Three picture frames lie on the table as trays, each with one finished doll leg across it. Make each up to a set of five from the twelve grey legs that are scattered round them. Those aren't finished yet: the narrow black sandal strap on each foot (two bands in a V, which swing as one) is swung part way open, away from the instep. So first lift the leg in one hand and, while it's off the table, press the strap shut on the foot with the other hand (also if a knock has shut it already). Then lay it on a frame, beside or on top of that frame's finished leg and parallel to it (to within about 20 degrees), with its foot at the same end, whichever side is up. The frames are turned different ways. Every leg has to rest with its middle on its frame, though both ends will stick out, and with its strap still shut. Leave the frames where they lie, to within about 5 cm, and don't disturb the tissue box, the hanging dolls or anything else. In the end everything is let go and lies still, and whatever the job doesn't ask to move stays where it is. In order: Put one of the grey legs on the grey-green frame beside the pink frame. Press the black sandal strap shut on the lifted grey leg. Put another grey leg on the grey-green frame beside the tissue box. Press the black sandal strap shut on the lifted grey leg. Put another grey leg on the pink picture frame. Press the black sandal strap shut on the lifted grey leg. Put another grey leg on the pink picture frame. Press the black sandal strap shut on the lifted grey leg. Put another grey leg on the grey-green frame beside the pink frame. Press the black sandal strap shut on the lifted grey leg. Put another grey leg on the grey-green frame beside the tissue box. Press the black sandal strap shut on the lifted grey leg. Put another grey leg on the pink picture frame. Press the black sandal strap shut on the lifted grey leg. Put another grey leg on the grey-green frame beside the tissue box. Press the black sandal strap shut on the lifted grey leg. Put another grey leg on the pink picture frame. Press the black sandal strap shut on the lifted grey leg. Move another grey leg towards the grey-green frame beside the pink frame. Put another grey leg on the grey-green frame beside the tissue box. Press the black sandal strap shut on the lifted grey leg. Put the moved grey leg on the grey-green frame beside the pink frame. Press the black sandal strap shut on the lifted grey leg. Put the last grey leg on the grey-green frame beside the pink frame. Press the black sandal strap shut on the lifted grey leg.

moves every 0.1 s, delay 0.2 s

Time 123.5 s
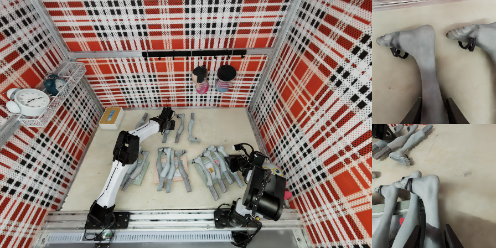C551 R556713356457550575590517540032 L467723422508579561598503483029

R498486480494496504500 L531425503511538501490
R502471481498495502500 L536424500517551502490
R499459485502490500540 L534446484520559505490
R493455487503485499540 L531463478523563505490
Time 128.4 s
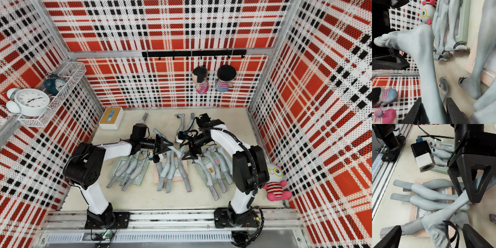C551 R491683348421560486487506599080 L474693366595531502470593479029

R499496507503501501460
R500496506503501501478
R500496504502501501486 L498501502
R500496505502501501493
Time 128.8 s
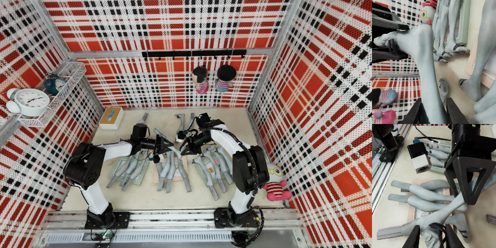C551 R491683349421559487487505599027 L475693366595531502470593479029

R500497505502501501493
R500497504502501501493
R499497503502501500528
R499497503502500500528
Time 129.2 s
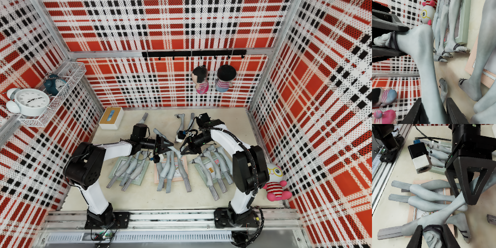C551 R491683349421559487487505599027 L475693366595531502470593479029

R499497502502500500518
R500497502
R500498502 L502501498
R500498501 L502501499
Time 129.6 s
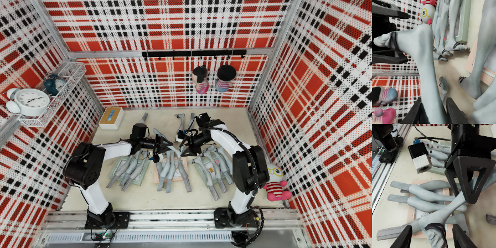C551 R491683350420559488488504599053 L474693367595531502471593479029

L501501499
L501501499
L501501499
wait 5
R511496493498498499500
R521491485496495498500
R536478487497495499500
R546468490497495500500
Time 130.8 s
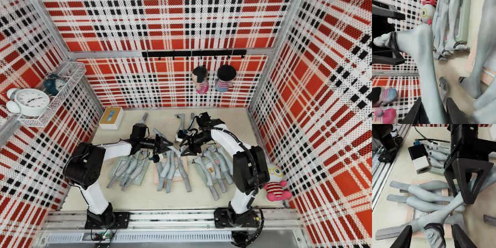C551 R492681350421560488487503599053 L474693367595531502471593479029

R550461500500498501500 L501507503485491504490
R550460505500500502500 L502513507471482508490
R546474507498503502500 L506516509457473511490
R543489509494506502500 L511515508450467512490
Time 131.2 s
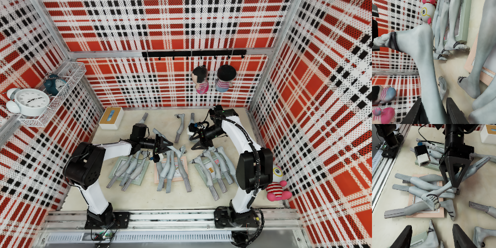C551 R508667354421561495489493599053 L474695367594533505469590470029

R532503504491506502500 L512513506447460512490
R523507503490505503500 L511512505446455511490
R510508498491503503500 L507509504447449510490
R502507497492501503500 L504503505450445508490
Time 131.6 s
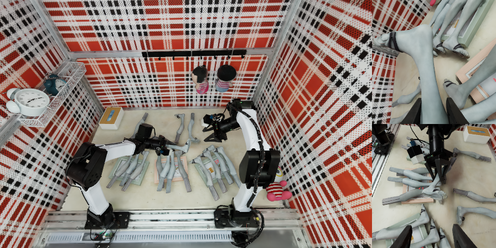C551 R522662359421561504498492600053 L479701366586550512475561424029

R498506496493500503500 L500497505455441505490
R498506496493499503500 L497494505458438503490
R497506496493499503500 L493491503462435500490
R497506496493499503500 L491488503466433498490
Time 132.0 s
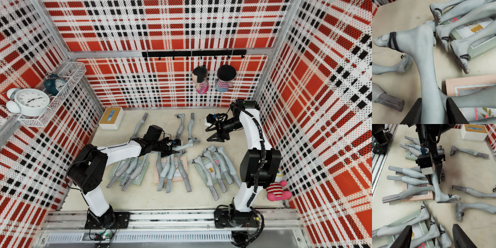C551 R523662359421561504499492600053 L482703362570567524515518403029

R497506497493500503500 L490483501472432495490
R498504498495500502500 L489479501478432493490
R498502498497500502500 L491472503485436488490
R499501498 L493466506491440484490
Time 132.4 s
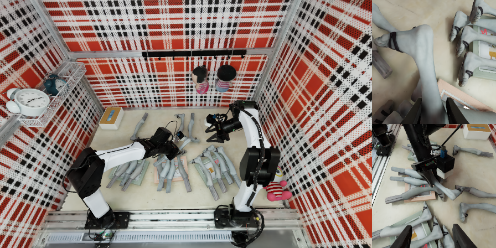C551 R523664359420560501498496600053 L484700357551578536567490426029

L496477506496451484490
R500501498 L499488504499460485490
R500502498 L496509504501472490490
R500502498 L492525504502481494490
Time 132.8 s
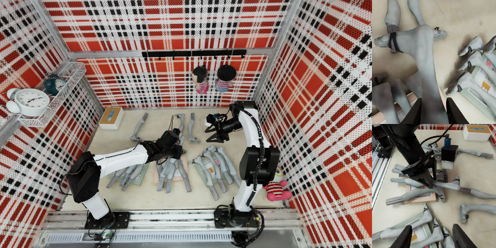C551 R523663359419559501498497600053 L488696354540577549591476465029

R500502498 L489535505502488498490
L490537505502492500490
L493529506503494501490
L494521506503495501490
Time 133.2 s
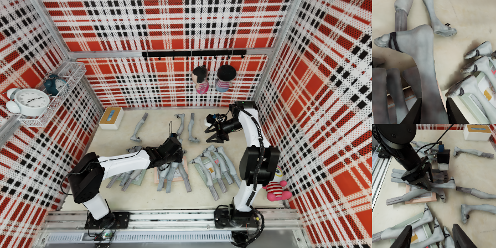C551 R522664358419559500498497600053 L487704352536578552593473476029

L495511507504495500490
L496505507504495500490
L495504506504495500490
L494505505503496501490
